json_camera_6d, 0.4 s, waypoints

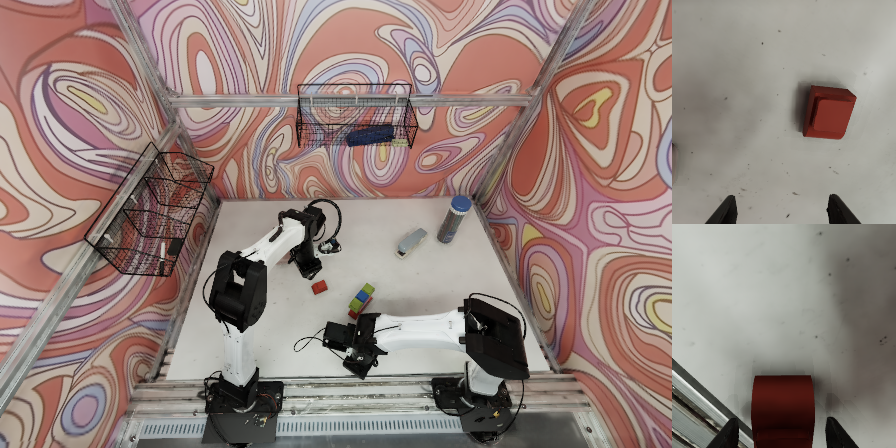R 69 392 783, 0 63 77, 54 -65 53, 52. L -95 152 901, -1 64 77, 51 66 -55, 53. Camera 876, 0 -64 -77
{"right": {"position": [0.069, 0.392, 0.783], "rotation": [-0.841, -0.419, 0.343, 0.541, -0.649, 0.534], "gripper": 0.052}, "left": {"position": [-0.095, 0.152, 0.901], "rotation": [0.859, -0.387, 0.336, 0.512, 0.663, -0.546], "gripper": 0.053}}

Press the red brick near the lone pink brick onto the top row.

{"right": {"position": [0.073, 0.395, 0.785], "rotation": [-0.841, -0.413, 0.349, 0.540, -0.657, 0.526], "gripper": 0.052}, "left": {"position": [-0.095, 0.152, 0.901], "rotation": [0.859, -0.386, 0.337, 0.512, 0.662, -0.546], "gripper": 0.052}}
